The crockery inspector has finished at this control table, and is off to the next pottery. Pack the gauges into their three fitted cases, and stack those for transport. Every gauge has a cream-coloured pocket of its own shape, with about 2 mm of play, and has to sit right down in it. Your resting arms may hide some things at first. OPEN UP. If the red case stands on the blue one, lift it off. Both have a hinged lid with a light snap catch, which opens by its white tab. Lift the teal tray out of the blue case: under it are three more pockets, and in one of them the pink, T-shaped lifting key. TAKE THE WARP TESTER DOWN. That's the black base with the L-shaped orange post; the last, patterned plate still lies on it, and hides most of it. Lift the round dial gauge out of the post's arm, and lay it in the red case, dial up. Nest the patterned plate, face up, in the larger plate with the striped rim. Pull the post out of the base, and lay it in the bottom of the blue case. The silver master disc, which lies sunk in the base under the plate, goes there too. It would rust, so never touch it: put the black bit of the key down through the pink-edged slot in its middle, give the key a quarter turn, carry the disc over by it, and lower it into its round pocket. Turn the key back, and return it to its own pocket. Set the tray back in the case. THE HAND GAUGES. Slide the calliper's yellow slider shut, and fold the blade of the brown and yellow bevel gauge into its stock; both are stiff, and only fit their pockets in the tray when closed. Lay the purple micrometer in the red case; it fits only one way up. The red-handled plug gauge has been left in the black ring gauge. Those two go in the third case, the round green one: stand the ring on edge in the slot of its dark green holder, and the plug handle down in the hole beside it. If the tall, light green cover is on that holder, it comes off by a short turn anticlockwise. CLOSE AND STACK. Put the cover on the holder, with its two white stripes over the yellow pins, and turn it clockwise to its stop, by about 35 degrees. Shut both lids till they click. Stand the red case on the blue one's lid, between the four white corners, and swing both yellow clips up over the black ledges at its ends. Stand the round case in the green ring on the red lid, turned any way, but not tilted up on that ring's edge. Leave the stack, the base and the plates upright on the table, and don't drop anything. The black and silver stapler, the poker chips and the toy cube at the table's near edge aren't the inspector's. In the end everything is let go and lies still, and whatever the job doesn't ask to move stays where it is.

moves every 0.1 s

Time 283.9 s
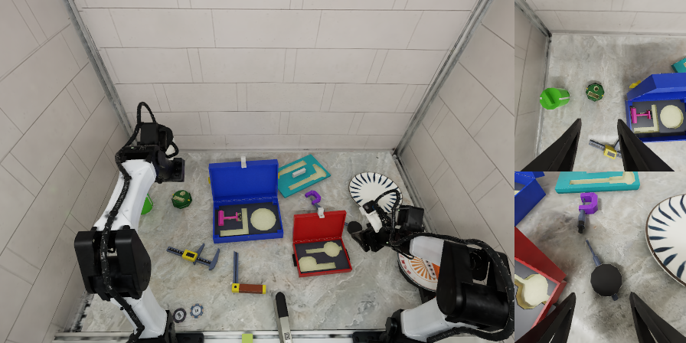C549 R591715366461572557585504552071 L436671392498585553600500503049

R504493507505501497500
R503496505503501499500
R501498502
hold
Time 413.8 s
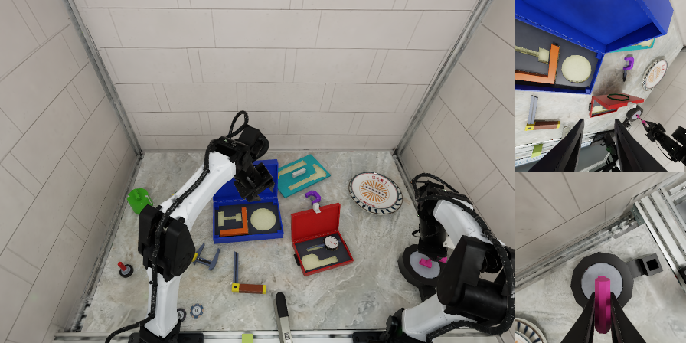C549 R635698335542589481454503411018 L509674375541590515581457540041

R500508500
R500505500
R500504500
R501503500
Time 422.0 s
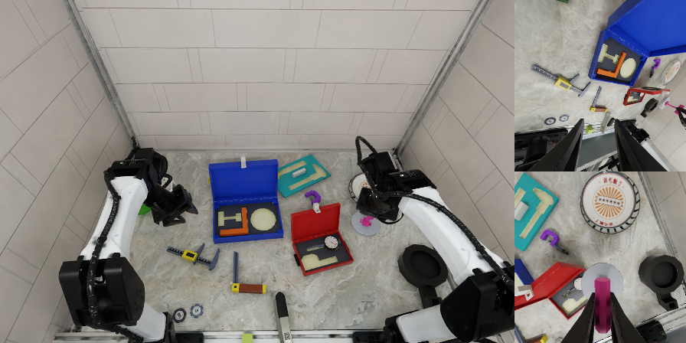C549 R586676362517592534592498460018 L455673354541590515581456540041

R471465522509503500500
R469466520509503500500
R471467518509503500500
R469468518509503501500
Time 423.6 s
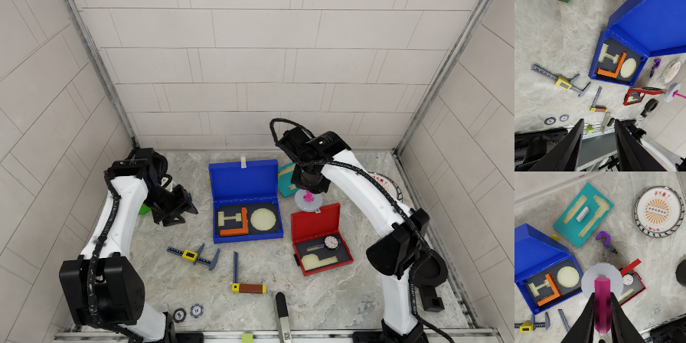C549 R542668378516592537594497465018 L455674354541590515581456540041

R470490509509502502500
R466495508509502502500
R469496508509503502500
R475494509509502503500
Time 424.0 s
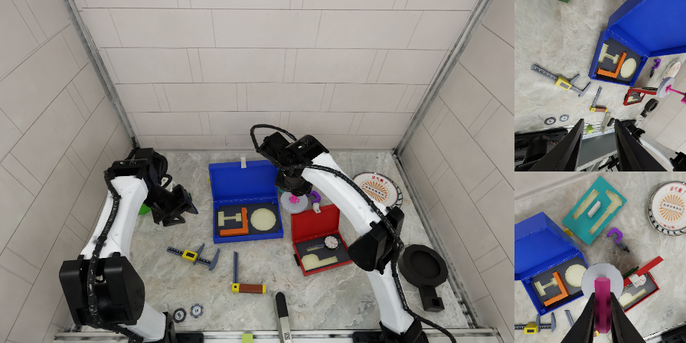C549 R531673379516592537594497467018 L455674354541590515581456540041

R481490509510502503500
R480491510510502504500
R473495511511502504500
R465504512512502505500
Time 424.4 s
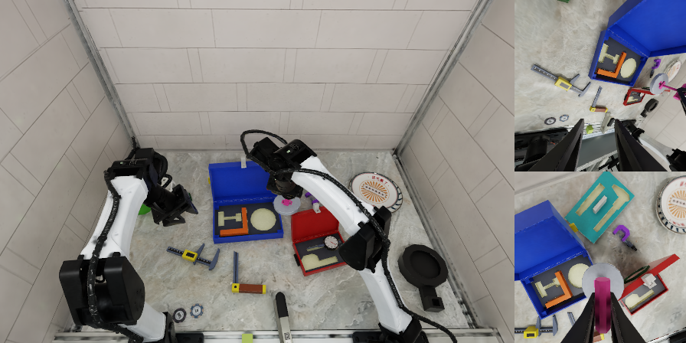C549 R526677380517591538594497467018 L455674354541590515581456540041

R462510511512501506500
R462514508509501507500
R464520507508501506500
R467519509508501507500
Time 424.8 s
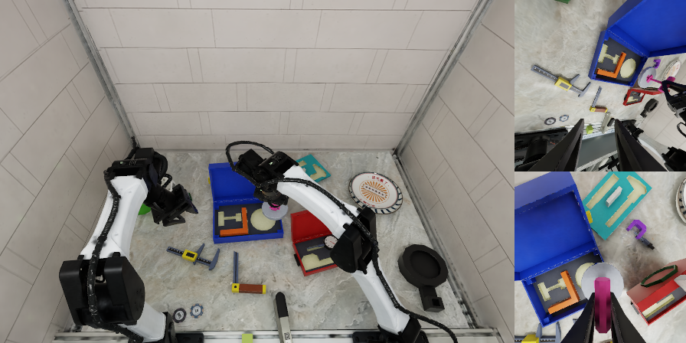C549 R516687380516590540595497469018 L455673354541590515581456540041

R474511509508502507500
R476508508509502507500
R477505508509501507500
R479505506508501506500
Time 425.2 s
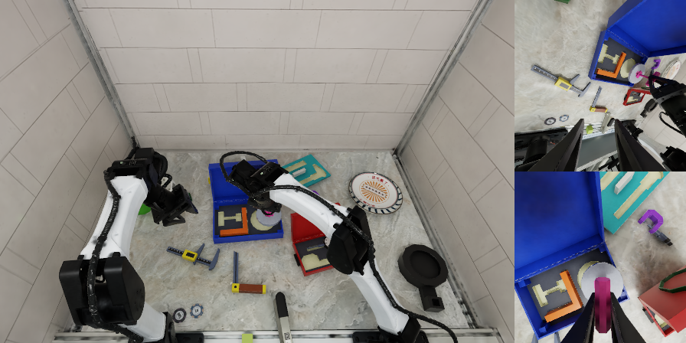C549 R512696380515590540595498469018 L455673354541590515581456540041

R481498507508501506500
R485497507508501505500
R489496506507501504500
R492496505506501503500
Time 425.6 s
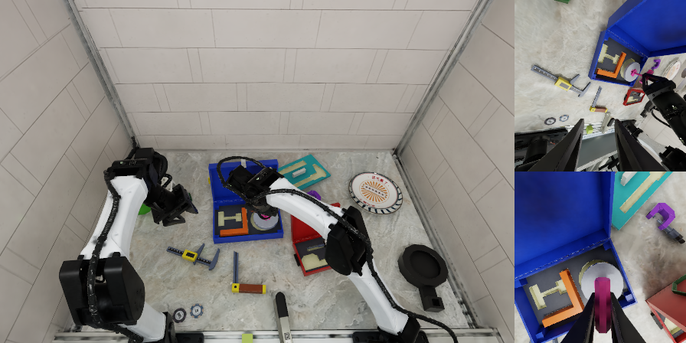C549 R510700379514590541595498470018 L455673354541590515581456540041

R492491506507502504500
R492491506507502504500
R493492505506501503500
R494492505506501503500
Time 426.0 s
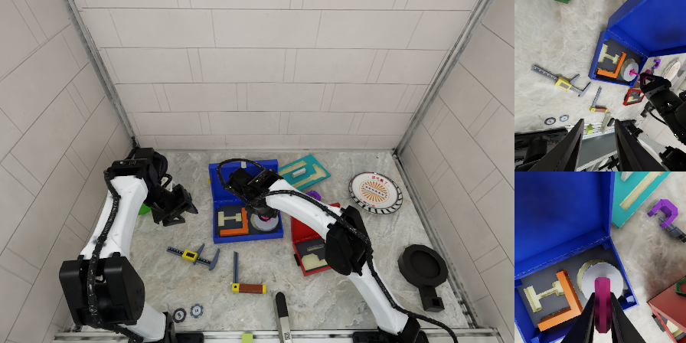C549 R510702379515590540595498470018 L454673354541590515581456540041

R494493504506501503500
R494491505506501503500
R493488505506501504500
R494487505506501504500
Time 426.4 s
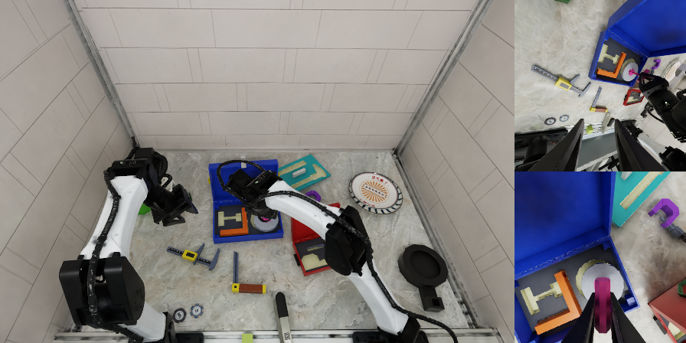C549 R510703379516590541595497470018 L454673354541590515581456540041

R494488504506501504500
R494488504506501504500
R494488505505501504500
R494488505505501504500
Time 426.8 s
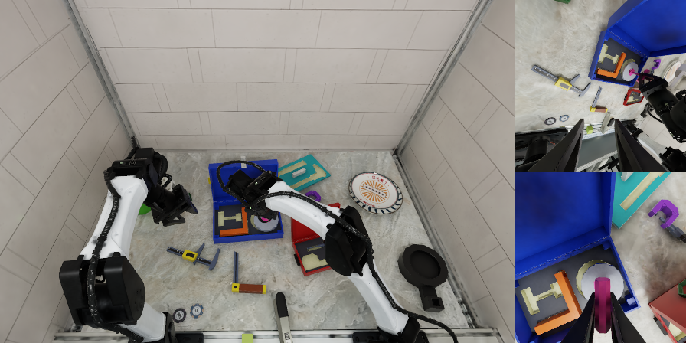C549 R510703379515590542595498470018 L454673354541590515581456540041

R494488505504501504500
R495488503504501503500
R498489502503501502500
R499489501
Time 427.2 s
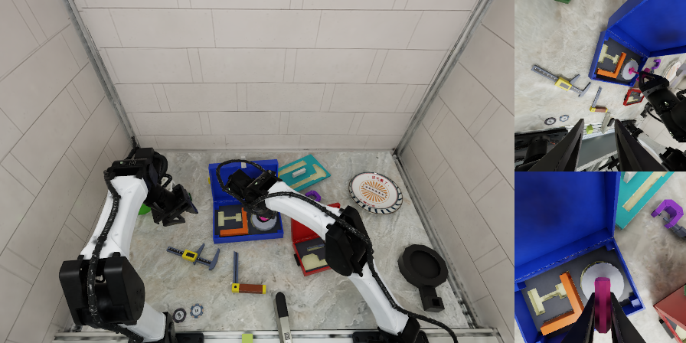C549 R509703380514589543595500469018 L454673354541590515581456540041

R500489501
R500490501
R500490501
R500490501
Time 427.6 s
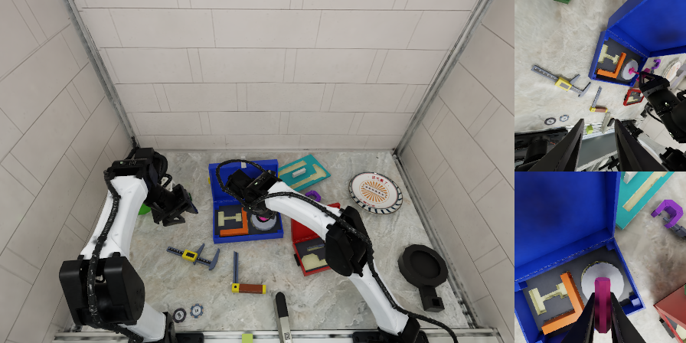C549 R508702380513589544595501469018 L454673355541590515581456540041

R501491501
R501493501
R501495501
hold
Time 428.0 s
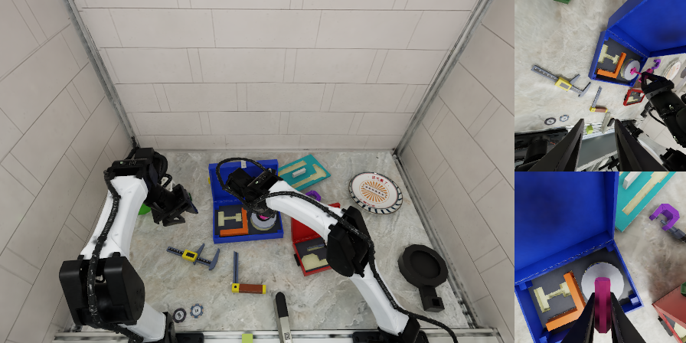C549 R508700380513588545595502469018 L454673355541590515581456540041

hold
R501502500
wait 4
R500505501
R500507502499500501500
R500510502
R499510502
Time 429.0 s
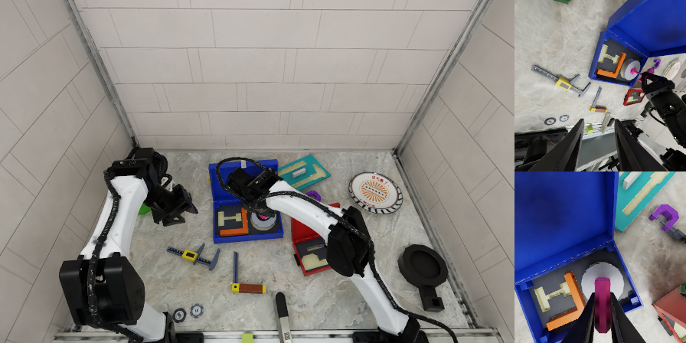C549 R508700380513588545595502469018 L454673355541590515581456540041

R499510501
R500510500
R501510500
R501510500
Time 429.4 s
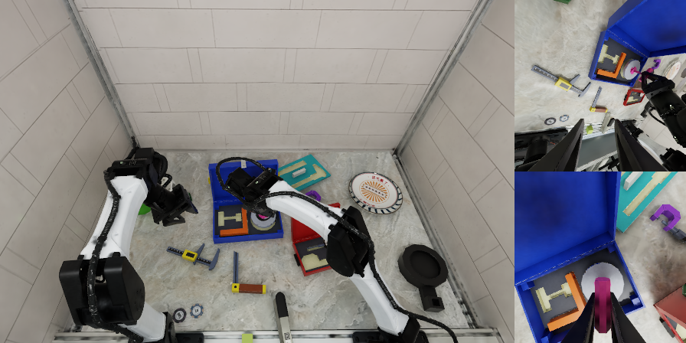C549 R508700380512588546595503469018 L454673355541590515581456540041

R501509499
R500507499
R499505499
R499503500
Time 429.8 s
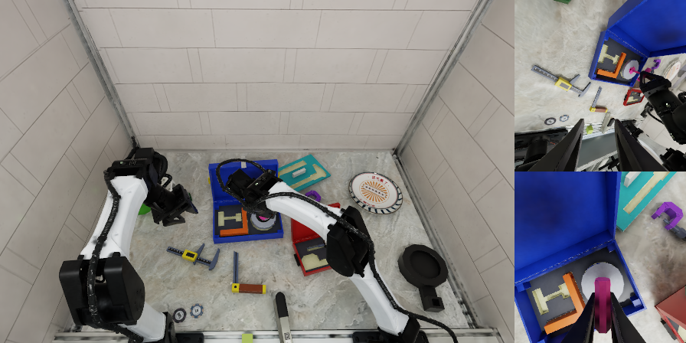C549 R508702380513588545595503469018 L454673355541590515581456540041

R499502499
R500502499
R500502499
hold
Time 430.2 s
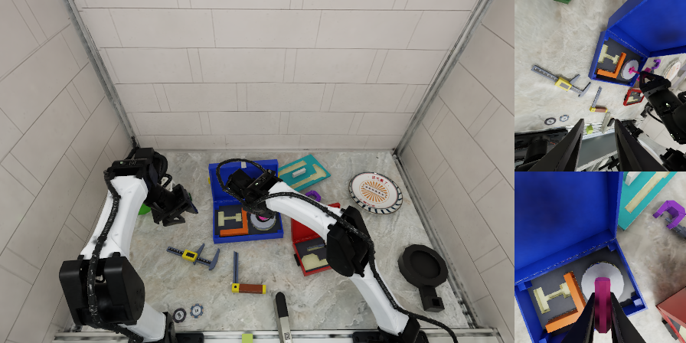C549 R508702380512589545595503469018 L454673355541590515581456540041

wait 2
R502502500
R502502501
R502502501
R501501501
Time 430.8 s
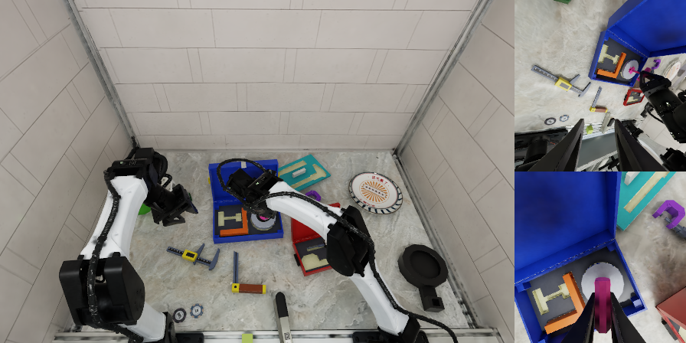C549 R508702381512589545595503469018 L454673355541590515581456540041

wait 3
R499504500
R498506501500500501500
R499509501
R500510500499500500500
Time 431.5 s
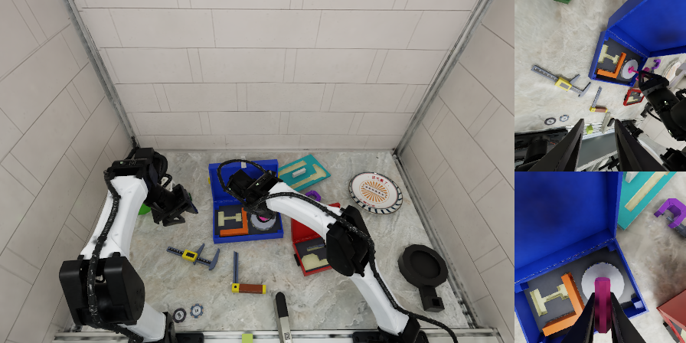C549 R508704381512589544595503469018 L454673355541590515581456540041

R501507500
R501507500
R501507500
R501507500
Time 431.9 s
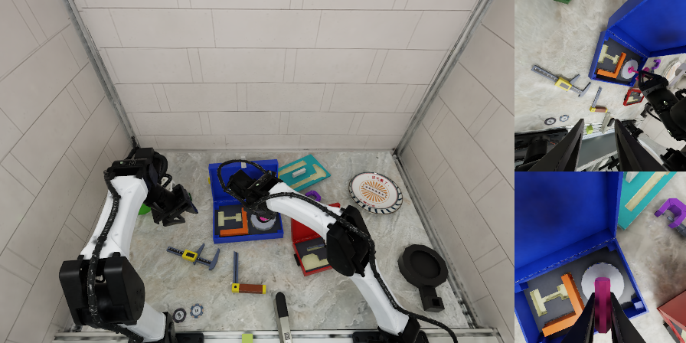C549 R508704380512589545595503469018 L454673355541590515581456540041

R501506500
R501506500
R501507500
R500506500
R500506500
